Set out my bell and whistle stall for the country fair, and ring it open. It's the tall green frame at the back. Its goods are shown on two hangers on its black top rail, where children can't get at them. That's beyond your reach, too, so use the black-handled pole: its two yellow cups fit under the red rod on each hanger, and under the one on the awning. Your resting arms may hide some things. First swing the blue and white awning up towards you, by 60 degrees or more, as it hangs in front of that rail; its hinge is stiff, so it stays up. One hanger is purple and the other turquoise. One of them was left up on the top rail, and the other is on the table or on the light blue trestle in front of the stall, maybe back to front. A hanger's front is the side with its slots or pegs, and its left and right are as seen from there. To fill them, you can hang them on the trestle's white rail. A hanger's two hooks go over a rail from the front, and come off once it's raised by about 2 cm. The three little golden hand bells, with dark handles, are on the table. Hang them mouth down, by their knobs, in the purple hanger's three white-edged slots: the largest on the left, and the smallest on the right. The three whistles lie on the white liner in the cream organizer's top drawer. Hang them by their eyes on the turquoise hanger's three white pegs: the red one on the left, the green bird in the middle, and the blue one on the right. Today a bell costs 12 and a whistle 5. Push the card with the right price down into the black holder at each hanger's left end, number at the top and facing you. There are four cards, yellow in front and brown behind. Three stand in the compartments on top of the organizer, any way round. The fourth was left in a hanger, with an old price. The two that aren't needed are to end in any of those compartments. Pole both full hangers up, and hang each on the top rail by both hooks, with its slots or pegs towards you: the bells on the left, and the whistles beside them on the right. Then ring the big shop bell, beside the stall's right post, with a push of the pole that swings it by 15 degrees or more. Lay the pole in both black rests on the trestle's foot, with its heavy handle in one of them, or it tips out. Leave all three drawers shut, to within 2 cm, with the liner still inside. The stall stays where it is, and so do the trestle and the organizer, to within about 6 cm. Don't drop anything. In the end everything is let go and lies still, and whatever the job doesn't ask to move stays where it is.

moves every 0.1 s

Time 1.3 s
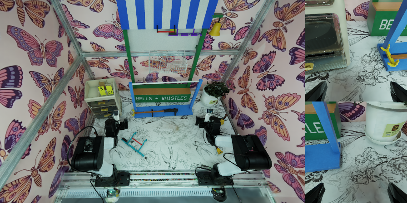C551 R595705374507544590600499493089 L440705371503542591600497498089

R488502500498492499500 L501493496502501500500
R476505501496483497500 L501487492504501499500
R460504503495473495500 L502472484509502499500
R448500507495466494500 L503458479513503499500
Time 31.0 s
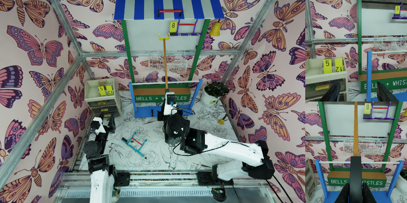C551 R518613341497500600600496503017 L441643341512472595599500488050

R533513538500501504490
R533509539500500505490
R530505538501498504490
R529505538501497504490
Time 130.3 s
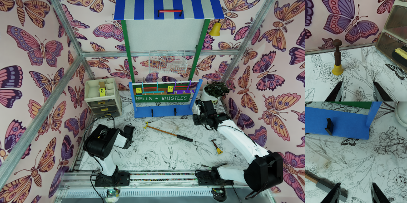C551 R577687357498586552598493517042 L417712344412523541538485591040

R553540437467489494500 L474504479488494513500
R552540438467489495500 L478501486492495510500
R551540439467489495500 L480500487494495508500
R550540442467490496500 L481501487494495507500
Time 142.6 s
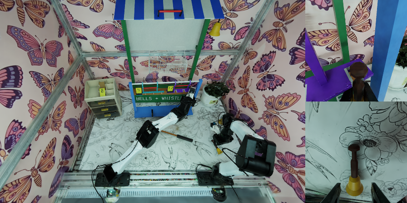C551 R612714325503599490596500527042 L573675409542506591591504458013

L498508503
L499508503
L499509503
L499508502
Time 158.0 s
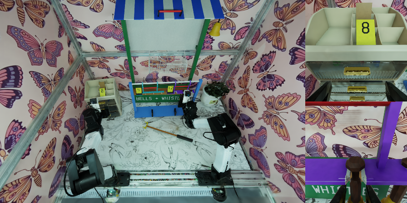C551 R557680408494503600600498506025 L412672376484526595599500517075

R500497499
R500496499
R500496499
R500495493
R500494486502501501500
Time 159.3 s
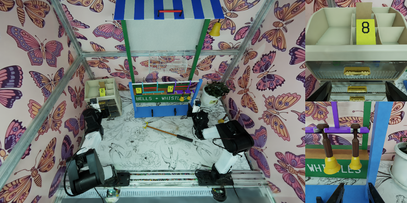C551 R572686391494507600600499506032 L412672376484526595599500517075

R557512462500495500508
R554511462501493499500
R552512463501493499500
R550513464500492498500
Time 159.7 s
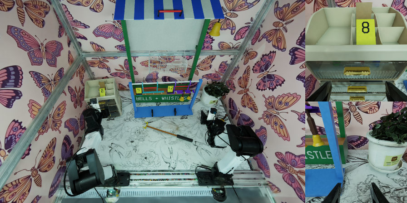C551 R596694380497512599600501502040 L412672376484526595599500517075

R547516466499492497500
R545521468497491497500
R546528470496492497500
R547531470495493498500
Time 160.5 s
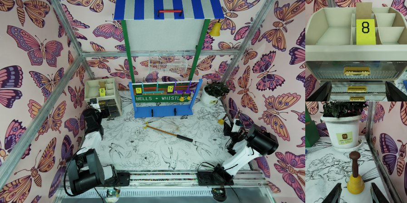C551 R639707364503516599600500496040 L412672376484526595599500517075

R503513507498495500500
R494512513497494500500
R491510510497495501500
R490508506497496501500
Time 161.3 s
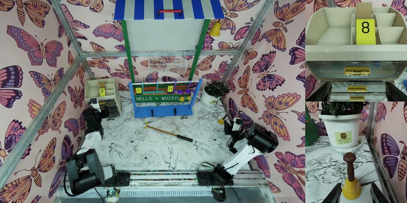C551 R640708367500517599600499500040 L412672376484526595599500517075

R493507500498498501500
R495506499
R497504498
R497502498
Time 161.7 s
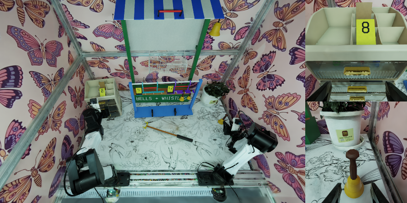C551 R639710367499518598600500501040 L412672376484526595599500517075

R498501499
hold
hold
hold
R501501507500501500500
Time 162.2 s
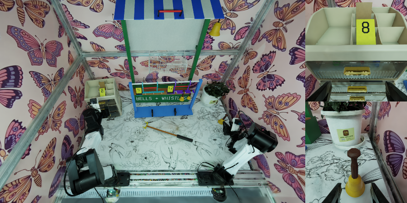C551 R639710367498518598600500502040 L412672376484526595599500517075

R502503513
R502503518
R505501520
R506499517501503500500
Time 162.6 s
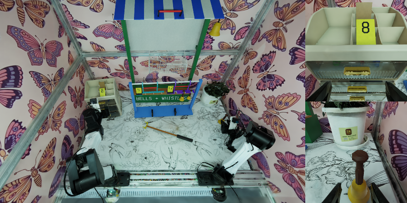C551 R637712371496519598600500504040 L412672376484526595599500517075

R507499514501504500500
R508499511501504501500
R507498510501503500500
R507497511
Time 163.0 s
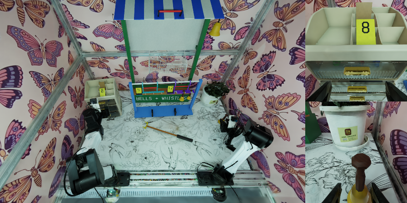C551 R637713374497519598600500504040 L412672376484526595599500517075

R506497512
R505498511
R506499508
R507498505
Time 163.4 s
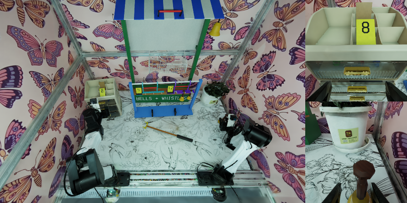C551 R636713376496519598600499504040 L412672376484526595599500517075

R507498504501503501494
R507498503501502501494
R507498503501502501488
R507497503501502501488
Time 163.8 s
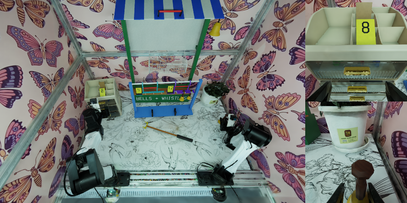C551 R637713377497518598600499504028 L412672376484526595599500517075

R506497503501502500488
R504499501500502500488
R503500500500501500488
R502500500500501500491
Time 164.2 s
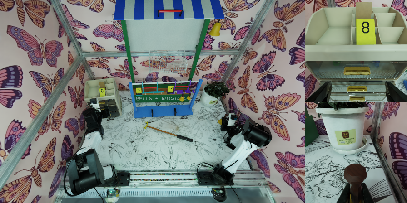C551 R638712377498518598600500502013 L412672376484526595599500517075

R501500500500500500493
R500500500500500500495
R500500500500500500495
R500500500500500500504
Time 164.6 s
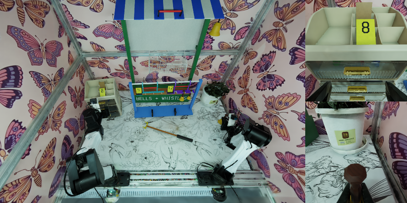C551 R638712377498518598600500502012 L412672376484526595599500517075

hold
hold
hold
R501493499498501501500
R501486499497502503500
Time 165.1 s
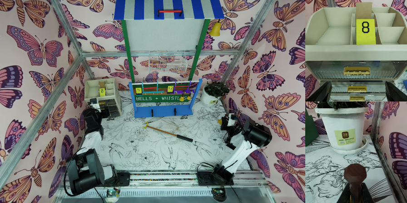C551 R638712377498519598600500502012 L412672376484526595599500517075

R498473500498503502500
R494461502501504500500
R474465504501504499500
R455477505499504501500
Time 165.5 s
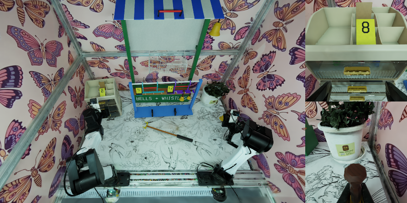C551 R634701379501517598600499499013 L412672376484526595599500517075

R436486505497503502500
R430487504497504502500
R430482502498506500500
R433480501499507500500
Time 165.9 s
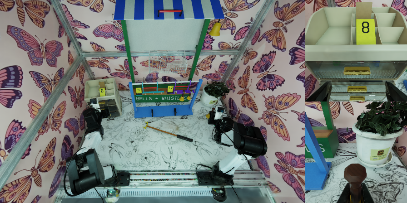C551 R607697382496520598600500504013 L412672376484526595599500517075

R436481499499508500500
R439483499499508500500
R439484499498508500500
R437481502499507499500
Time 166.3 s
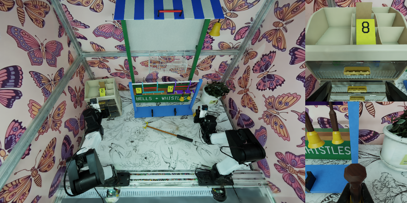C551 R583694382495522597600499506013 L412672376484526595599500517075

R435473508501506499500
R433470510502505500500
R437471516501504500500
R439476521500503500500
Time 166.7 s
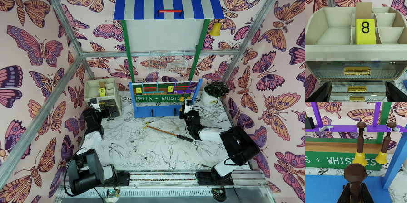C551 R553683387492519598600499509013 L412672376484526595599500517075

R455481527499504500500
R466481530500503500500
R486486528500504500500
R496491525500504500500
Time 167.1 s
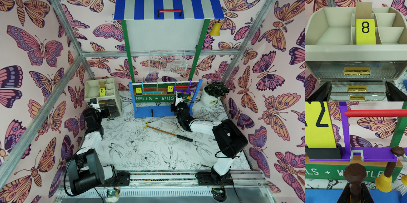C551 R541677397493518598600500508013 L412672376484526595599500517075

R502497514
R503498507
R505497503
R505495503
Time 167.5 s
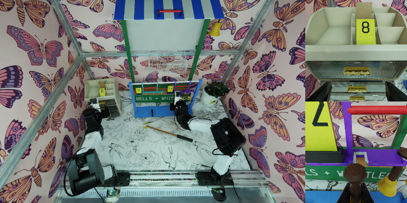C551 R541678398493520598600499507013 L412672376484526595599500517075

R504494503
R504493503
R503494502
R502495501
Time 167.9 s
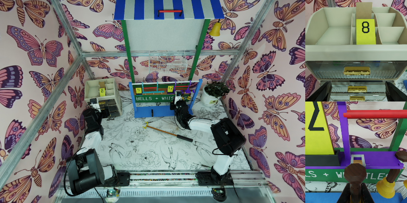C551 R541678399494519598600499506013 L412672376484526595599500517075

R501497500
R501497500
R500497500
R500497500
R500497500
R500498500
R500498500
R500498500
R500498500
R500498500
hold
R499498500
R499498500
R499498500
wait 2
R499500503
R499502506499499500500
R499502511
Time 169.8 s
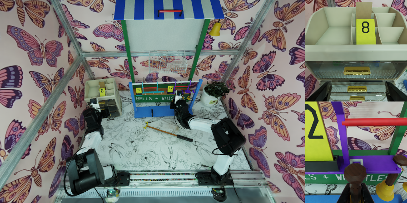C551 R542675400495518598600500505013 L412672376484526595599500517075

R499506513
R499512513497499499500
R498518508496499498500
R498518507495499497500
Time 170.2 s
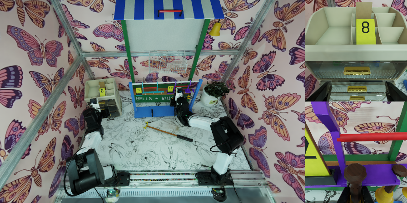C551 R542674404495516599600501504013 L412672376484526595599500517075

R497516507496499498500
R498514510497499498500
R499515510497499498500
R499515508496499498500
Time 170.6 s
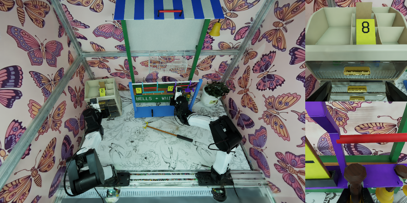C551 R542674406495516599600502505013 L412672376484526595599500517075

R499514505496499498500
R499515502496499498500
R499515501496499498500
R499516501497499498500
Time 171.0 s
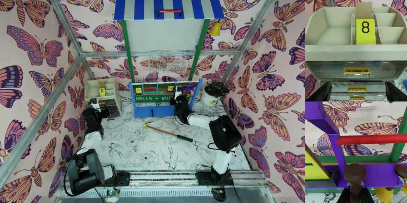C551 R542674407495517598600502505013 L412672376484526595599500517075

R499515501497499498500
R499511501497500498500
R499505500
hold
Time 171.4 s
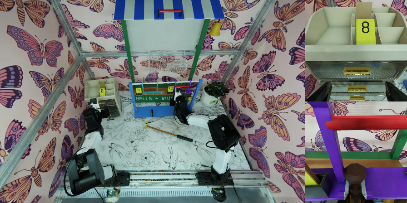C551 R542678407495520598600500505013 L412672376484526595599500517075

hold
R499498500
R499498500
R499498500
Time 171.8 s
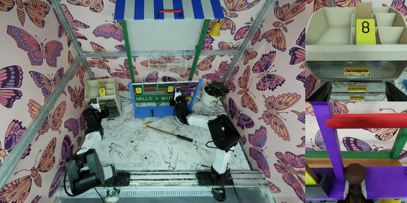C551 R542678407495520598600500505013 L412672376484526595599500517075

R499498500
R499498500
hold
hold
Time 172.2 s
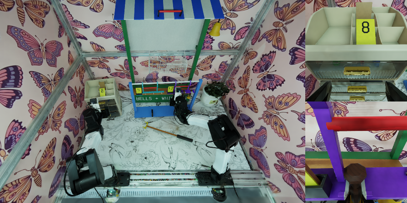C551 R542678407495520598600500505013 L412672376484526595599500517075

hold
hold
hold
hold
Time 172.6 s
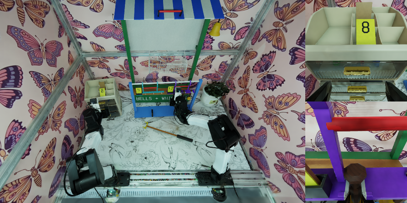C551 R542678407495520598600500505013 L412672376484526595599500517075

hold
hold
hold
hold
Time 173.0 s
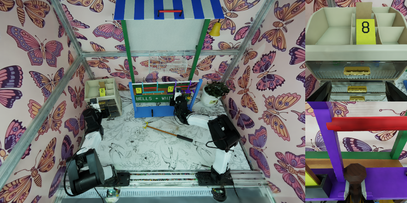C551 R542678407495520598600500505013 L412672376484526595599500517075

hold
hold
hold
hold
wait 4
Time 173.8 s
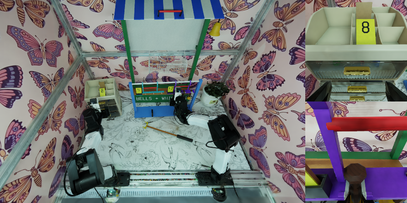C551 R542678407495520598600500505012 L412672376484526595599500517075

R500502500501500500490 L498501505
R500505500 L497501510
R500505500501500500514 L496502514
R500506500500500500514 L496497518
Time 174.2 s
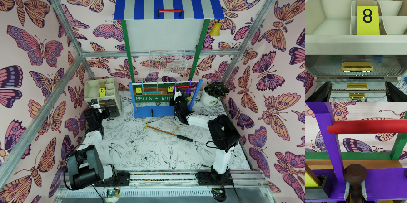C551 R542677407495519598600500505019 L412677378485530594599499517075

R500507499500500500513 L495490519504501502500
R500507499 L495487519505500502500
R500506493 L496485514505500502500
R500505487 L497485510505500502500
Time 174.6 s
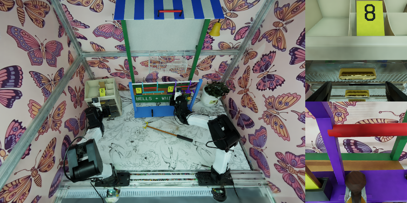C551 R542677407495518598600501505026 L411678381485531594599499516075

R502505481 L498484507505500502500
R501500478 L497484506505500502500
R501491478 L498485506504500501500
R501484482503501502500 L498486506504500501500
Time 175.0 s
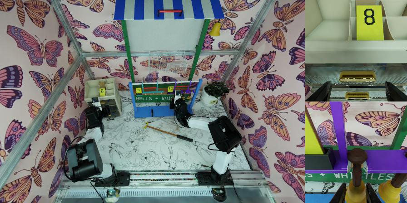C551 R542680402495522597600499506026 L411677382485529595599499516075

R502486484503501502500 L498488505503500501460
R502489485 L499493503502500501460
R502492485 L499498501501500500473
R502492485 L499499500500500500481
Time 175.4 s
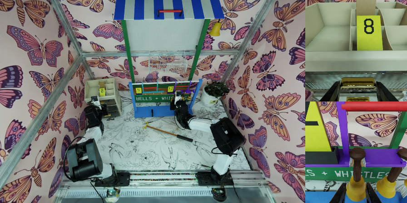C551 R542679399495521598600499506026 L411675383485527595599500516049

R502491486 L500499500500500500481
R502491489 L499499500500500500481
R502492492
R502493494
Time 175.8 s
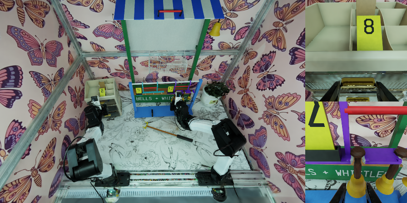C551 R542678398495521598600499506026 L411675383485527595599500516049

R502494494
R502494494
R502494494
R501494495
R501495497
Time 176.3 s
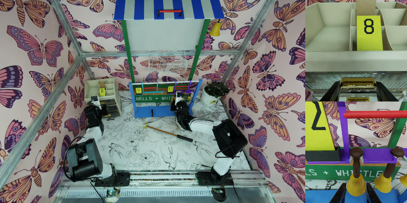C551 R542677396495520598600500505026 L411675383485527595599500516049

R500498499
hold
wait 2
L502501490
L503503480499500500490
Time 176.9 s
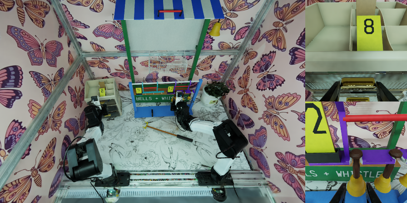C551 R542676396495519598600500505026 L411675383485527595599500516049

L507504467
L509505455
L509504452
L509503453
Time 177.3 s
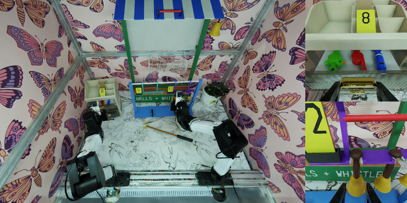C551 R542676396495519598600500505026 L413675371484528595599500516049

L507503460
L506502466
L504501474
L503499478502500501490
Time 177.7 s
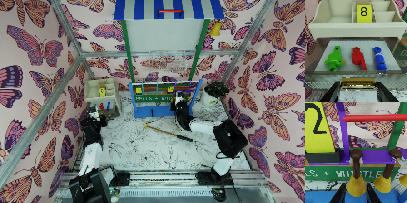C551 R542676396495519598600500505026 L414675362485529595599500516049

L502499485
L502499491
L501499495
L501499496
